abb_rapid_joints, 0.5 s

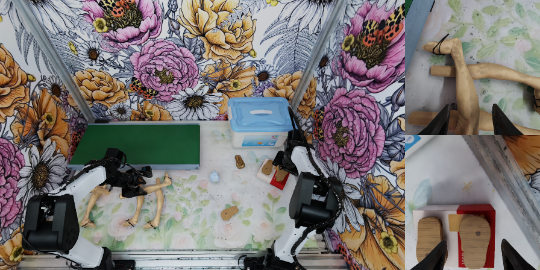R joints -17 104 77 -45 5 16, 384 -434 88, 27 -18 -95, -56 -83 -1, 64. L joints -2 93 58 -48 33 70, 292 202 84, 9 -55 -83, -97 -24 5, 51. Camera -104 -49 901, 65 -1 -76, -1 -100 0
T_ROB_R: MoveAbsJ [-17.1,104.5,77.2,-44.9,5.1,16.4], vmax, fine, tool0;
T_ROB_R: g_MoveTo 64.0;
T_ROB_L: MoveAbsJ [-1.6,92.8,58.2,-47.6,32.9,70.2], vmax, fine, tool0;
T_ROB_L: g_MoveTo 50.9;

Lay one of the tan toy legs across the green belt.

T_ROB_R: MoveAbsJ [-17.5,105.8,74.3,-41.0,4.9,15.5], vmax, fine, tool0;
T_ROB_R: g_MoveTo 63.6;
T_ROB_L: MoveAbsJ [-5.1,95.9,54.7,-39.4,28.8,64.3], vmax, fine, tool0;
T_ROB_L: g_MoveTo 50.1;
